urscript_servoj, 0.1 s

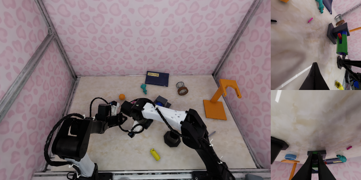R joints 56 131 112 -74 21 -81, 292 24 72, 27 -23 -94, 67 74 1, 13. L joints -9 96 33 17 38 -24, 333 145 43, 43 -69 -58, -20 -70 69, 0. Camera -108 85 871, 63 -1 -78, -1 -100 0
servoj([0.9784, 2.2860, 1.9633, -1.2857, 0.3663, -1.4149]) # right
rq_move(220) # right
servoj([-0.1608, 1.6837, 0.5729, 0.2924, 0.6594, -0.4125]) # left
rq_move(255) # left

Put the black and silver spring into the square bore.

servoj([0.9844, 2.3034, 1.9629, -1.2981, 0.3721, -1.4009]) # right
rq_move(255) # right
